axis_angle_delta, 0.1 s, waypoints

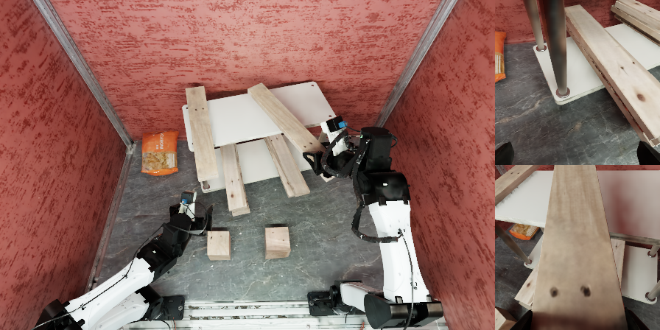R 345 -212 399, 71 53 -46, 53 -84 -14, 66. L 289 155 178, 88 -22 -42, -24 -97 2, 93. Camera -99 -18 1005, 56 0 -83, -3 -100 -2

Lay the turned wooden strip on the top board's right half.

right position: 3.4 -2.6 3.1; rotation: -0.25 -0.86 -0.45 8.0; gripper: 4.7
left position: -0.5 -2.2 -0.2; rotation: 0.04 0.15 0.99 8.0; gripper: 9.3
